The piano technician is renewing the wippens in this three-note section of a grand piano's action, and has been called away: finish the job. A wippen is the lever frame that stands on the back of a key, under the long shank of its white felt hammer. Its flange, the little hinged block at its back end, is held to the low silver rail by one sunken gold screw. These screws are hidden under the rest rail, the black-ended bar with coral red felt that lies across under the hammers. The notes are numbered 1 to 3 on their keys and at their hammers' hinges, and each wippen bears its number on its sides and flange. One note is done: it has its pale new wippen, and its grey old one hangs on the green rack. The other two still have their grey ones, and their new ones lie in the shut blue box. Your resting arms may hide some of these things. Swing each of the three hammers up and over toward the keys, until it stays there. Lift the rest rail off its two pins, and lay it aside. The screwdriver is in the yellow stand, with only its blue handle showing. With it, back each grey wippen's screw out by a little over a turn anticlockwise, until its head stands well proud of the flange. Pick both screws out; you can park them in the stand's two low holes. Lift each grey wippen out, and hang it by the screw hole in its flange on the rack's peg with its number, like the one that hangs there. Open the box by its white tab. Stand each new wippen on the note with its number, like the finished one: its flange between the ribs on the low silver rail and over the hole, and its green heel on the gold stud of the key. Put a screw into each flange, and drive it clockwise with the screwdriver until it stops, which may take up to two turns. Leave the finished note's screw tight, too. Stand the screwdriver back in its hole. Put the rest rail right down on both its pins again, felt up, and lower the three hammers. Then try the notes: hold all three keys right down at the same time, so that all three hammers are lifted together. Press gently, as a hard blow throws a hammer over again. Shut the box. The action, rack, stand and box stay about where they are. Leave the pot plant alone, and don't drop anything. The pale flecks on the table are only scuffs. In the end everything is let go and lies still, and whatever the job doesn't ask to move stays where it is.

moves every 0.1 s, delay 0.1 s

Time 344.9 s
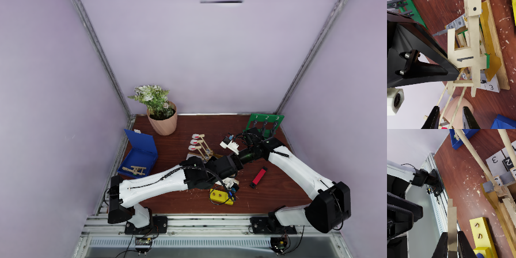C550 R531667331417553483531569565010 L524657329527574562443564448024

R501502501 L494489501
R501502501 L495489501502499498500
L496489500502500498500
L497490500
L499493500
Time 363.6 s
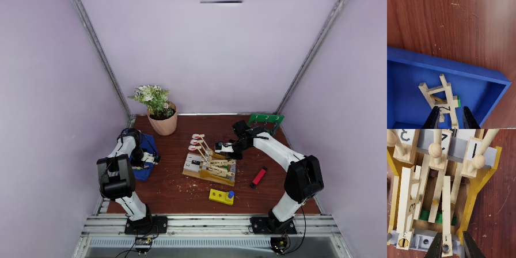C550 R543692359458591506502494600022 L426707355499600499490499401024

R503521493495499495500
R503521493495499495500
R503521492495499495500
R503521492495499495500
R503518493495499495500
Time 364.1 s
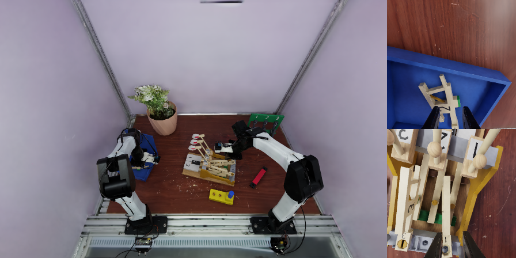C550 R543693359459591505501495600022 L426707355499600499490499401024

R502511496497500497500
R501504498
hold
hold
hold
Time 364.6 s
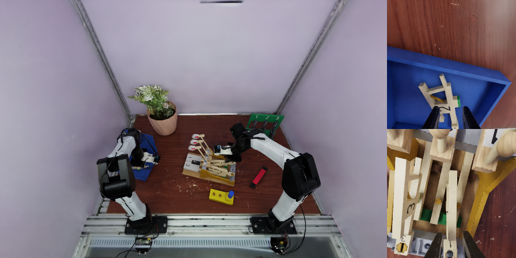C550 R544697358463593502500498600022 L426707355499600499490499401024

hold
R500503499499500499500
R499507499497500499500
R499511499496499499500
R498513500496499498500
R498512501496500499500
R497509502497500499500
R497506503
R497505503
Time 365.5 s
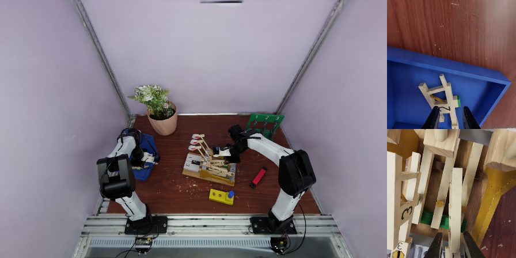C550 R544702357465594497500504600022 L426707355499600499490499401024

R497501504
R498500504
R498500503
R498500503
R498500503
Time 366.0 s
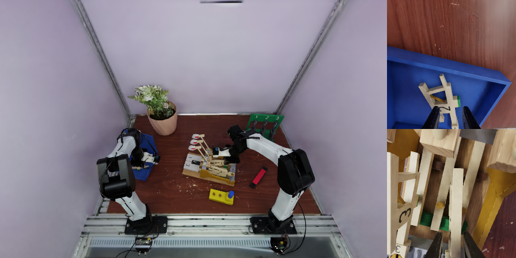C550 R543703357465594496500504600022 L426707355499600499490499401024

R498500503
R499500503
R499499503
R499498503
R499498502
R499498502
R499498502
R499498501
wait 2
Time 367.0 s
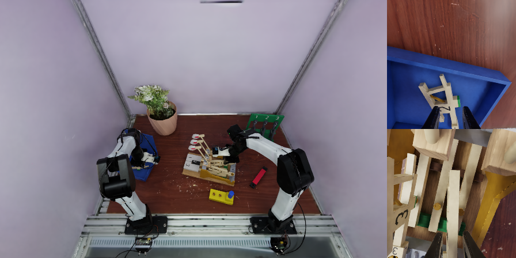C550 R543703358465594497500503600022 L426707355499600499490499401024

R500500499499500500491
R500500499499499500491
R500500499499499500487
R501500499499499500489
R501501499499499500491
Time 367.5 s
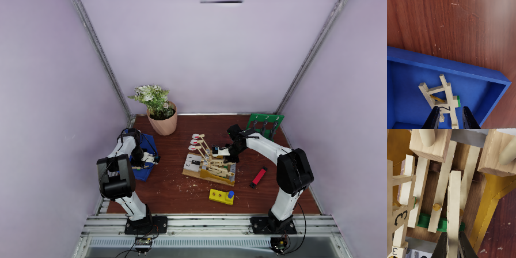C550 R543703358465593497501504600011 L426707355499600499490499401024

R501501499500498500495
R501501499500498500495
R502497499501498500495
R503493499502499501491
R503488498503499503491
R504483497503500504491
R504475494503502508491
R506468492503504511491
R509466493503508511491
